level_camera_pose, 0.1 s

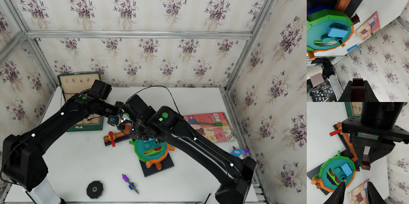R -55 588 384, -29 79 54, 16 -51 84, 34. L -79 641 445, 82 57 3, 32 -50 81, 16. Camera 867, 1 76 65, 100 -2 0
R486647346471579554516449584034 L480660361582557503532450581016

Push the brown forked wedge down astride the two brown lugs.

R485646349465573558531450581035 L480660361582557503532450581000
